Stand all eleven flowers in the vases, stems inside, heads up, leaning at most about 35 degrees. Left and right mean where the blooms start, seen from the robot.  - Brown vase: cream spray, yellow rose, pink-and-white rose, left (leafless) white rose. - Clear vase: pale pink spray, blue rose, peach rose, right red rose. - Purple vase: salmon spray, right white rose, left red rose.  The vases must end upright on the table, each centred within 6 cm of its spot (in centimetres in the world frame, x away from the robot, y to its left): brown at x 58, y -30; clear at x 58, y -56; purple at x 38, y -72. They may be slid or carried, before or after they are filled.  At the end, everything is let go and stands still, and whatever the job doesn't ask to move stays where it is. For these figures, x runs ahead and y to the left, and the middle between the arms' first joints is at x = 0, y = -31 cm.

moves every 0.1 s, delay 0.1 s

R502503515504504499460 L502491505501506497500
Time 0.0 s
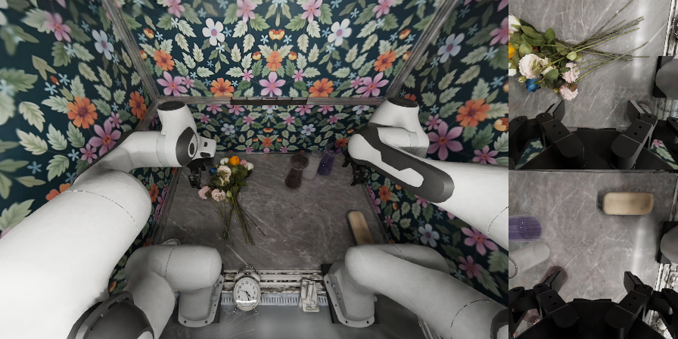C553 R592650356499600501501501400085e594566237 L444652354502600498500498400085e441567237

R503505530508509498460 L504482511503512494500
R504507534509510498460 L505479512503513493500
R505511540509512497470 L507475514503516490500
R507512544510513496479 L510473514502518489500
R507511541509512496487 L510477512501516490500
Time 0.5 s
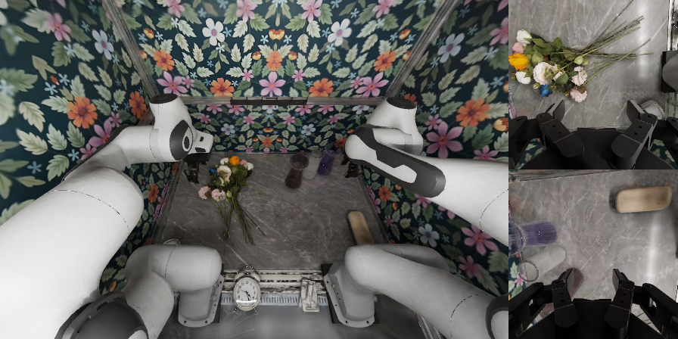C553 R593651366500599511492511401050e593564241 L444646358507600503488504401085e439567237

R508511543510513495500 L511476513501517490500
R508511546510513495500 L511475514501519489500
R507509542509512496500 L510478512500517490500
R507510544510512496500 L510477514500518489500
R507510547511514496500 L510475515500519489500
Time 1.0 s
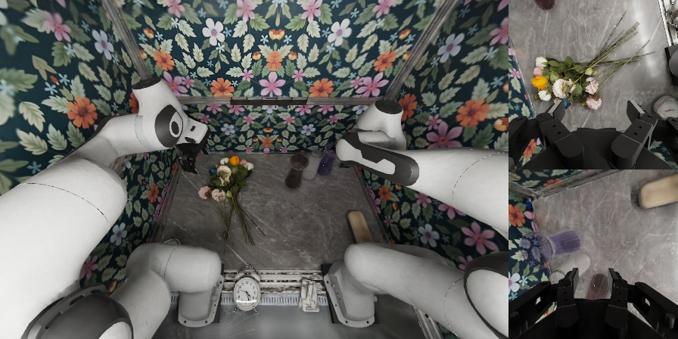C553 R595654381506597524478525406042e590561251 L447637363518598506469511406085e435566240

R507510542510512496500 L510478514500518490500
R506511544510513497500 L510476515500518490500
R506511547511513497500 L510475516501519490500
R506510543510512497500 L510478514500517491500
R504508531506508498500 L510474517501520490500
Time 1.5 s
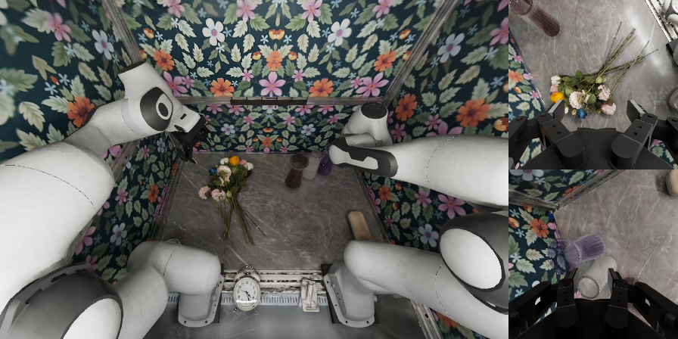C553 R597656396515592536466539415042e588559263 L449627368529596505452519414085e431565245

R502506519503505499500 L510470518501522488500
R501503511 L511466521502525487500
R501501507 L510464523503525487500
R501501505 L511463525503526487500
R501502504 L511463525503526487500
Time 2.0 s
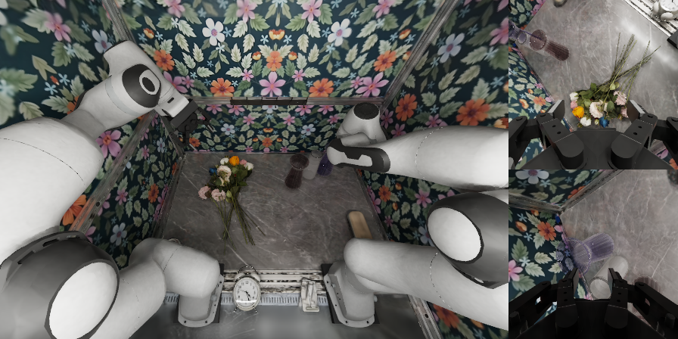C553 R597657401518591538462542418042e587558269 L452616374542591501435531431085e428562254

R501502503 L511463526503527487500
R501502502 L510463527503527487500
R500501502 L510463527503527488500
R500501501 L509463528504526488500
L509463528504526488500
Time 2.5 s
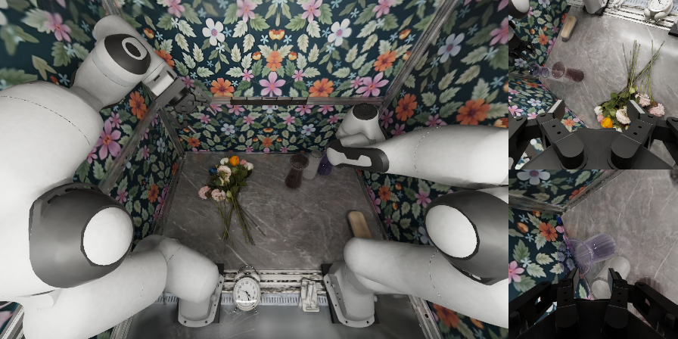C553 R598658402519590539461543418042e587558270 L455602381556583492424547455085e429560269

L509463529504526489500
L506475523503519493500
L506477523503518494500
L506479520503518494500
L505478518503517493500
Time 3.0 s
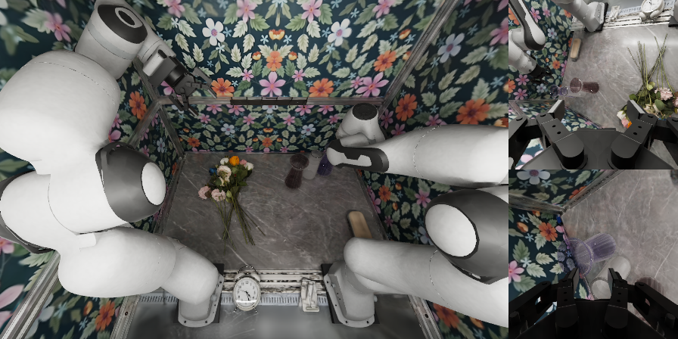C553 R598658402519590539461543418042e587558270 L458590388563575481423559477085e434560286

L502485515502513496500
L501488514502511497500
L500490512501510497500
L500489510501510497500
L499490510501509497500
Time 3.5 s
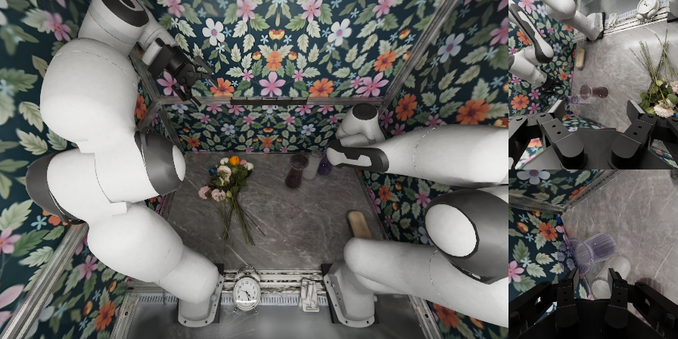C553 R598658402519590539461543418042e587558270 L460584392565572475424565490085e438562297

L499492510501508497500
L499493510501508498500
L498493509501508498500
L498494508501507498500
L498497506500505499500
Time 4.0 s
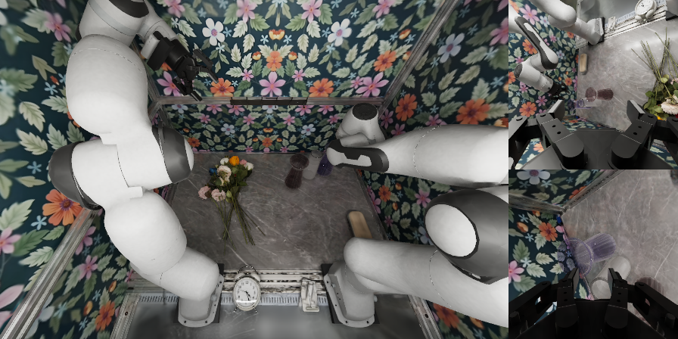C553 R598658402519590539461543418042e587558270 L460580394565570471426568497085e440565305

L498500505500504500500
L498501503500503500500
L498500502
L498500501
L498500501
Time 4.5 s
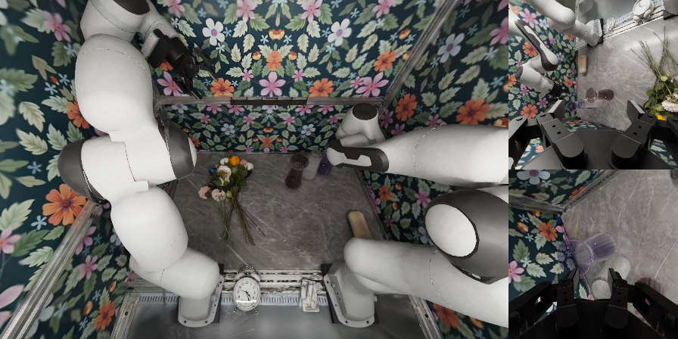C553 R598658402519590539461543418042e587558270 L460580395565570470426568499085e440566308

L499501502
hold
hold
hold
hold
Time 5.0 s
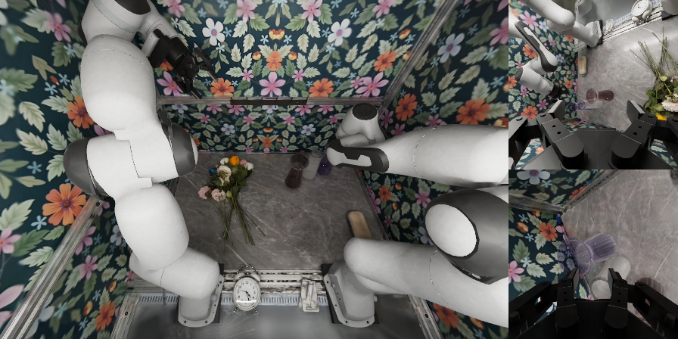C553 R598658402519590539461543418042e587558270 L460580396564570469426568500085e440567310

hold
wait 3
R503513506
R505526512
R505527512
R506535514
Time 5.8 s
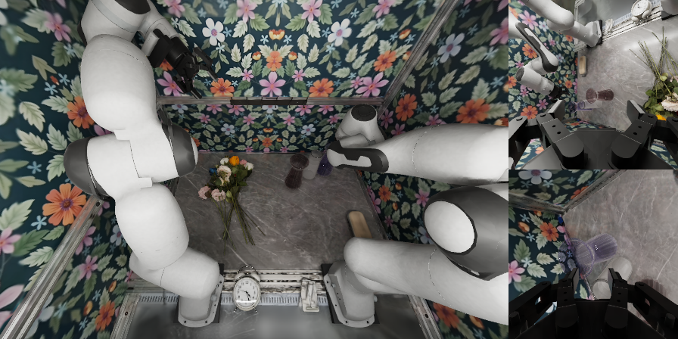C553 R598660403520590540462544419042e588558272 L460580396564570469426568500085e440567310

R506538516499500502500
R506536517
R506534518
R505529518
R504526518
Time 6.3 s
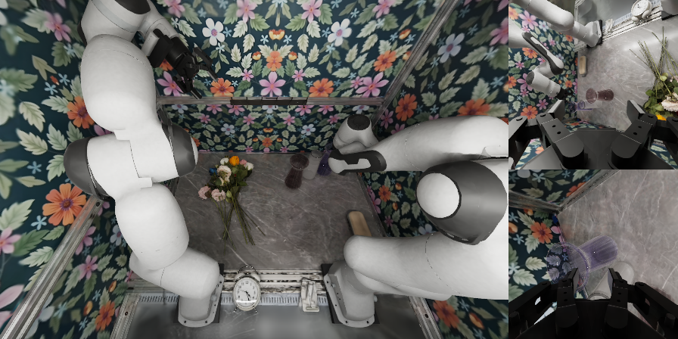C553 R601671406519590539463544418042e591559283 L460580396564570469426568500085e440567310

R503522518
R503521517
R502515514
R501511511
R501507509500501501460
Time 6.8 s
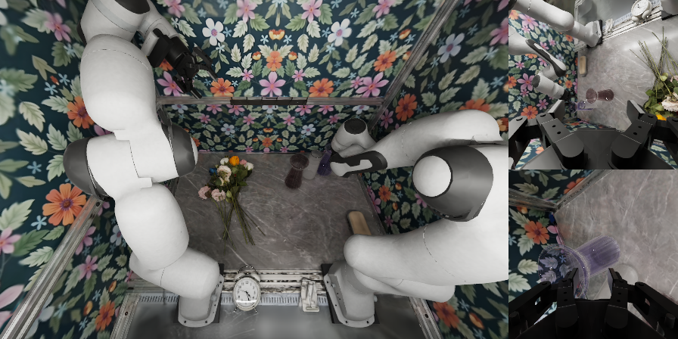C553 R602678410519590539463543418042e594560291 L460580396564570469426568500085e440567310

R501504508500501501460
R501504507500501501462
R501504506500500501471
R501505505499500501480
R500506501499500501489
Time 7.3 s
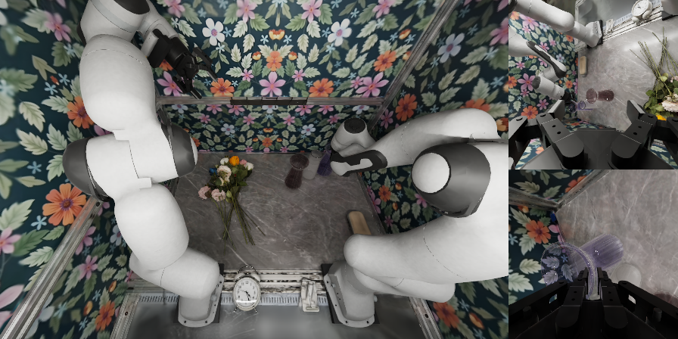C553 R602678412519590540462544418009e595560292 L460580395565570469427568500085e440567310

R500506499499500501494
R500506497498500501494
R500506497498500501494
R500505497
R502495494
R504485491
R510483477
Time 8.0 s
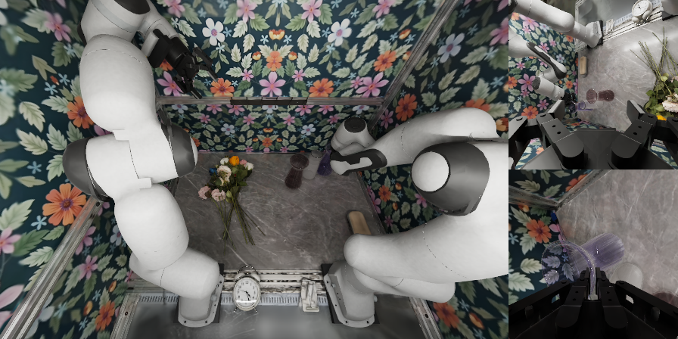C553 R602678412518590540462543418006e595560292 L460580395564570469427568500085e440567310

R516480464
R515481464
R520481456501500497494
R521481452501500497494
R522481452502500498494
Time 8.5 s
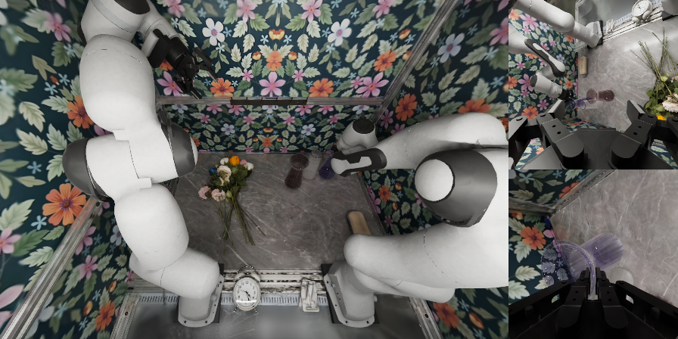C553 R606678405516592537460540417006e593559286 L460580395565570469427568500085e440567310

R522481450503499498494
R521481449503499498494
R518481451504498499494
R517481451504498499494
R517482450505498500494
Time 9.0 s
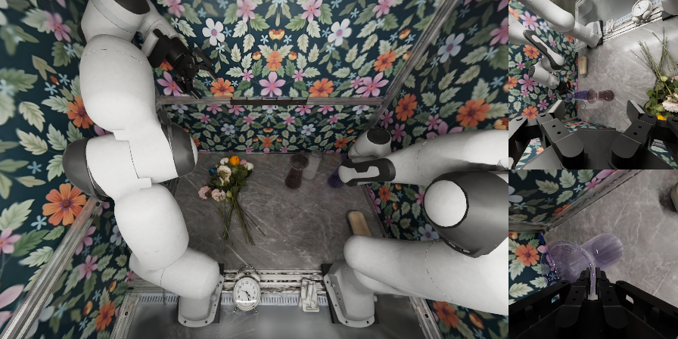C553 R615677389518592535460539417006e590558274 L460580395565570469427568500085e440567310

R516482453505498500494
R515482454505498500494
R513482457505498500494
R510483462505498500494
R506483470505498500494
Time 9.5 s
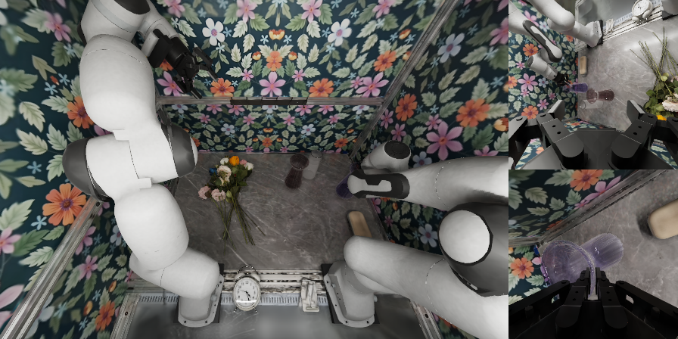C553 R623677373519592534460539417006e589559260 L460580395565570469427568500085e440567310

R503485476505498500494
R502487481505498500494
R502489483504498501494
R502489487504498500494
R501492490504498500494
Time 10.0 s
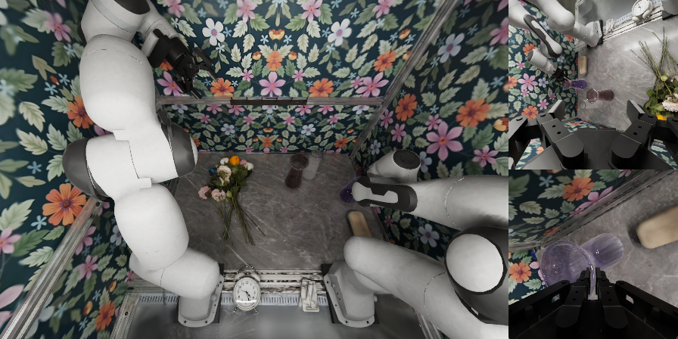C553 R626678366519592535460540417006e587561252 L460580395565570469427568500085e440567310

R499495493504498500494e506506481
R498498495504498500494
R496500497504498501494
R493503498503499502494
R492502498503499502494
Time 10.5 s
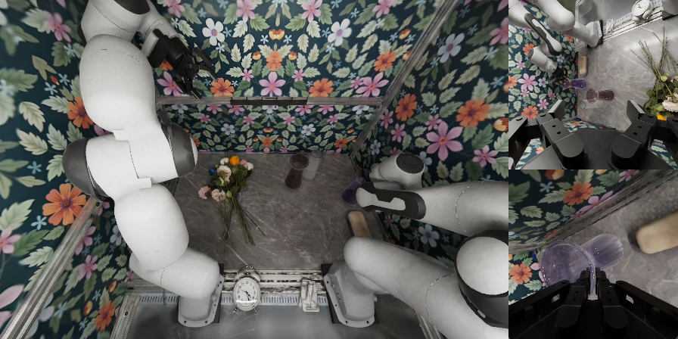C553 R628678364520591537462541418006e589561250 L460580395565570469427568500085e440567310

R492502499
R492502499
R492502499
R492501499
R491501499
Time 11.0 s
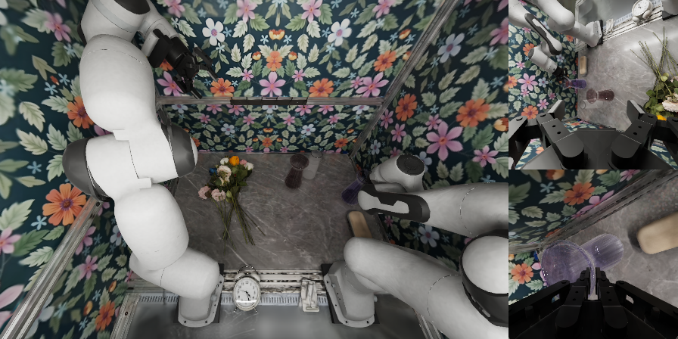C553 R628678364520591538462542418006e591561249 L460580395565570469427568500085e440567310

R491501499
R492501498
R493501498
R495501497
R495501497
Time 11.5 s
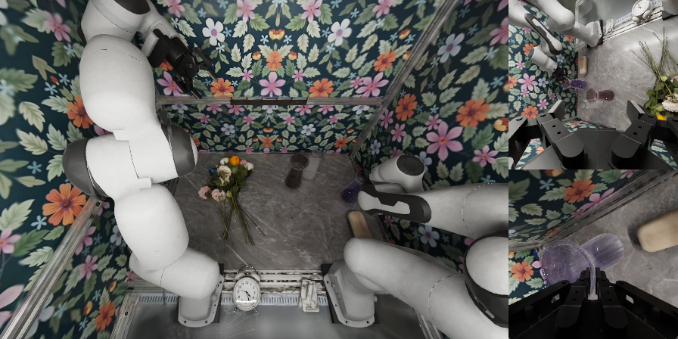C553 R627678365519590538462543418006e592561249 L460580395565570469427568500085e440567310

R495501497
R496501497
R496501497
R497501497500500500530
R498502496500500500530
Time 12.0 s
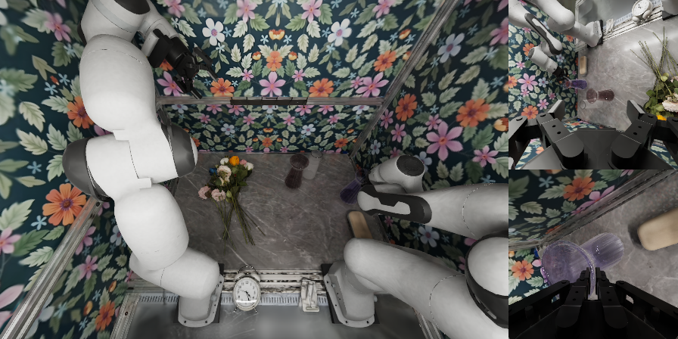C553 R626678365518590539462543418007e592561249 L460580395565570469427568500085e440567310

R499501496500500500527
R500502495499500500519
R493488487499499500511
R487475479
R478470480498494500500
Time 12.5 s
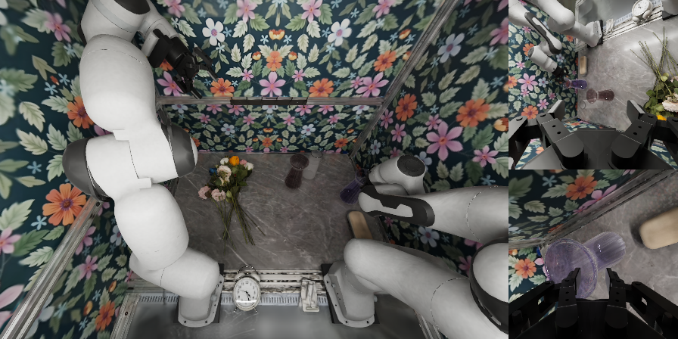C553 R626676365518590540462544418036e594563245 L460580395565570469427568500085e440567310

R471467485499490500500
R465474495499483500500
R462485501498478500500
R461494505497474500500
R462496510497473500500
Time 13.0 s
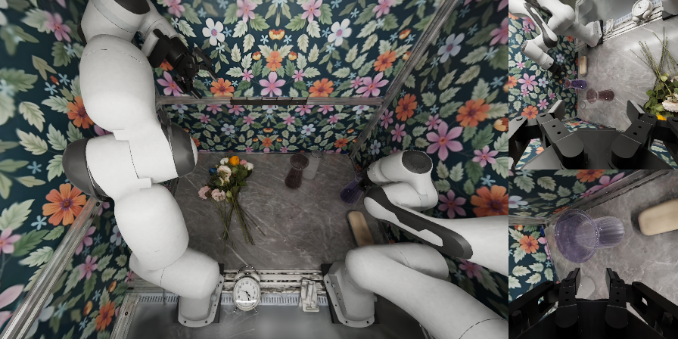C553 R613666364511589544477546414036e608573227 L460580395565570469427568500085e440567310

R464492514497473500506
R467486519498473499506
R469482524499473499500
R472478528500473499500e535495533
R473478531500474498500e533493539
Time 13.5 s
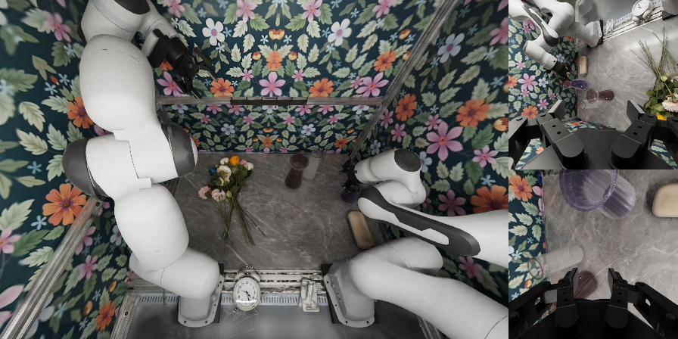C553 R595667365494590544508544411042e621575231 L460580395565570469427568500085e440567310

R474478533500474498500
R474480534499474497500
R475480534499474497500
R478481534499475497500
R482482533499478496500
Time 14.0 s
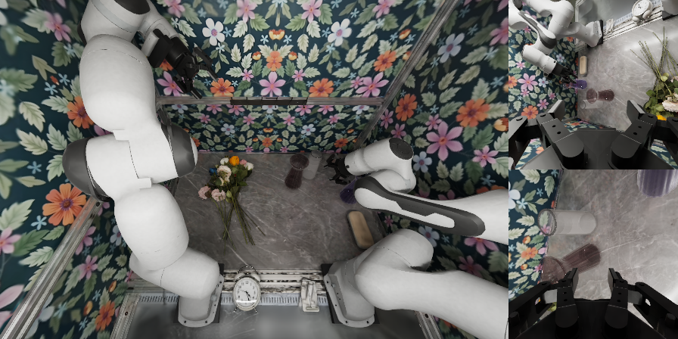C553 R579663371478589540537545419042e633574242 L460580395565570469427568500085e440567310

R487483531499482496500
R496485527500488496500
R499486526500490497500
R502487524500492497500
R502486523500492497500
